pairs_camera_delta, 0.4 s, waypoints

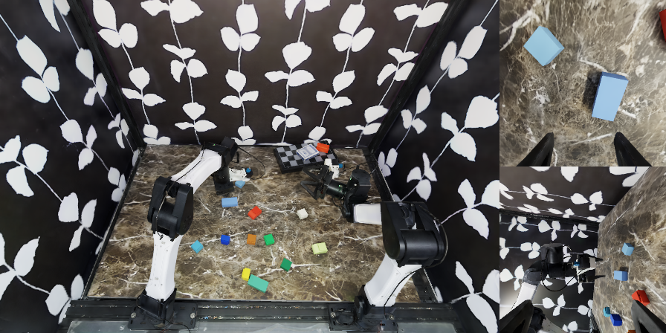R 202 38 890, -86 -36 35, 10 57 81, 93. L -102 86 978, 0 53 85, 26 82 -51, 58. Camera 898, 1 -64 -77

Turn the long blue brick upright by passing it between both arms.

R: position x=-26 y=-21 z=-13 rotation rx=-6.0 ry=-11.0 rz=-4.1 | L: position x=+18 y=+23 z=+1 rotation rx=-8.3 ry=+3.6 rz=+7.7 grip=-1
